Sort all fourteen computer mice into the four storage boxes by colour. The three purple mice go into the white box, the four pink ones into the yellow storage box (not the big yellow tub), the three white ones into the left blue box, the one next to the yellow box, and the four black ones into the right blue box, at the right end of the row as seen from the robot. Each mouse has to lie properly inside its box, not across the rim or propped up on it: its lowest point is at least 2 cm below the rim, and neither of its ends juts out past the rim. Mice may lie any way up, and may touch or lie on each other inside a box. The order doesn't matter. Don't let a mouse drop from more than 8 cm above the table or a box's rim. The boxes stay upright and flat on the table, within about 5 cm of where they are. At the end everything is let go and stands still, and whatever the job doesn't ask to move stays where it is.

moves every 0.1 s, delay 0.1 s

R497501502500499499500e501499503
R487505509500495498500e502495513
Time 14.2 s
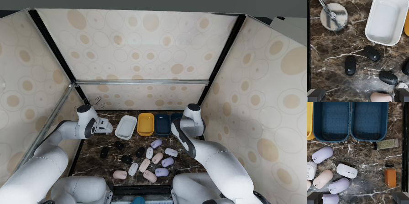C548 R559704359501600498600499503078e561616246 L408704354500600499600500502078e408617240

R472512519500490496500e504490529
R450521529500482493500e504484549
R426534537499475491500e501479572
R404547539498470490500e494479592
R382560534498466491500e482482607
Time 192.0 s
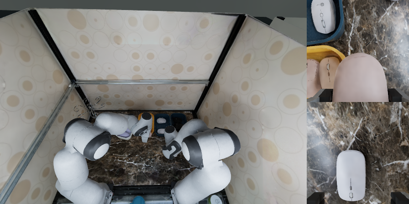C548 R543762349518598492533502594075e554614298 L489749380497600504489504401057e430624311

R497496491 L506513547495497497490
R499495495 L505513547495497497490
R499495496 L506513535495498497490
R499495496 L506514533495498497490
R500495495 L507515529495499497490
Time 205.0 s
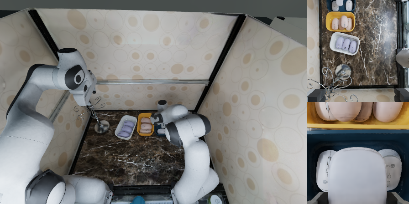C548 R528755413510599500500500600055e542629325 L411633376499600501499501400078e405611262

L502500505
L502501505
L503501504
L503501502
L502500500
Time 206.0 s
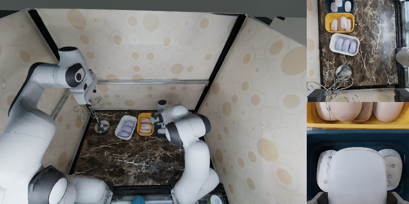C548 R528755412510599500500501600055e542629325 L412633378500600499498499400078e406611264

L500500498
L500500498
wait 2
R499511504
R499522507
R498532509
R498541510
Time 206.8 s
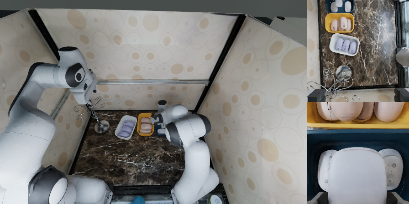C548 R528756412510599499500501600055e541630326 L412633378500600499498499400078e406611264

R498547508
R498550506
R497539507
R496527508
R496516510501500501514 L500502499
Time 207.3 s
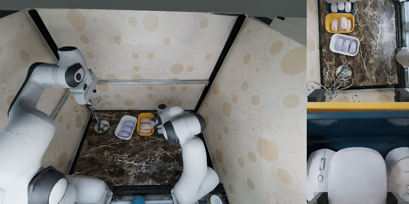C548 R529768410511599499500501600055e539634330 L412632377500600500498500400078e406611263

R495510512501500501509 L500502499
R495508512501500501509 L500502499
R495509511
R497510508
R498511506
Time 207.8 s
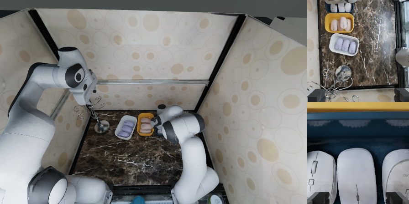C548 R528769412511599500500500600064e539636331 L412633377500600499498499400078e406611263

R500509504
R502485498
R503462493
R502440494501500502500
R501425494500500503500
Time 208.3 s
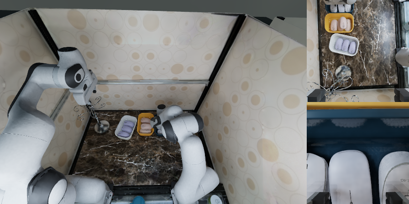C548 R528767415510599500500500600064e540635331 L412633377500600499498499400078e406611263

R503417491499499505514
R504416488499499506514
R504419484499499507509
R504423482498500508500
R503445480498500506500
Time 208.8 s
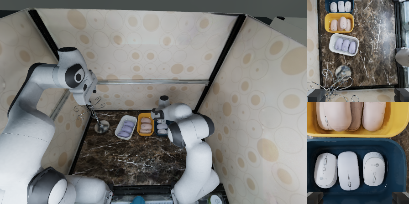C548 R527741418503600501500499600078e545626321 L412633377500600499498499400078e406611263

R503466480498499503500
R503484480
R502495481
R503497481
R503495483
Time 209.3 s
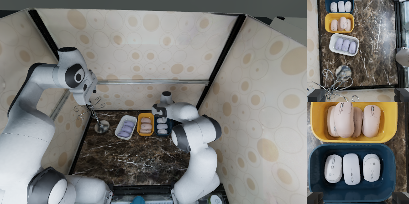C548 R527734416500600501500499600078e548621315 L412633377500600500498500400078e406611263

R503493486
R502491489
R502492493
R501495497
hold
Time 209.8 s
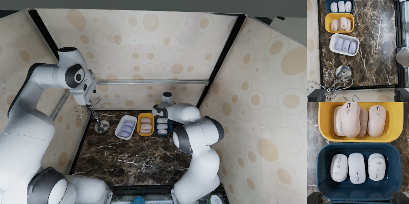C548 R528732412500600500499500600078e549620313 L412633377500600500498500400078e406611263

R500502502
R500504502
R500504503
R500503503
R500503503
R500503503
R500503503
R500503503
R500503503
R500502504
R500501504
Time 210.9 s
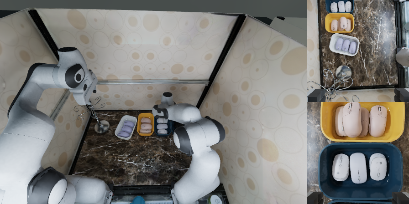C548 R528732411500600499499501600078e549620312 L412633377500600500498500400078e406611263

R500500504
R500499504
R500499503
hold
hold
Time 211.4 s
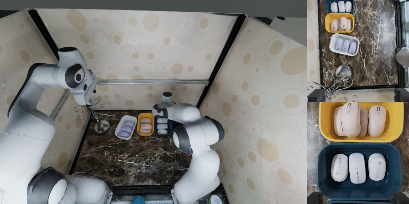C548 R528732413500600500499500600078e549620313 L412633377500600500498500400078e406611263

hold
hold
hold
hold
hold
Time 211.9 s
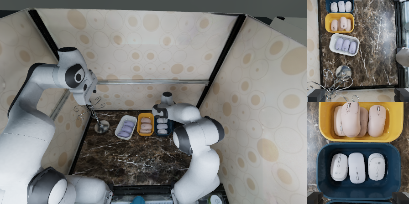C548 R528732413500600500499500600078e549620313 L412633377500600500498500400078e406611263

hold
hold
hold
hold
hold
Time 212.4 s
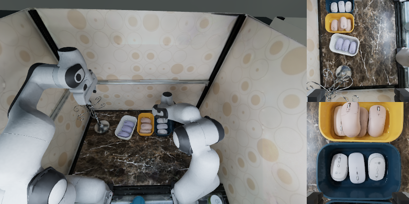C548 R528732413500600500499500600078e549620313 L412633377500600500498500400078e406611263

hold
hold
hold
hold
hold
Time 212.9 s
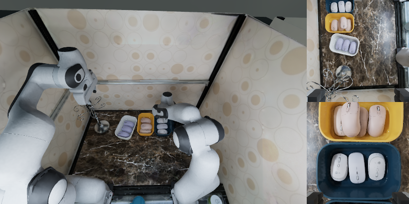C548 R528732413500600500499500600078e549620313 L412633377500600500498500400078e406611263

done
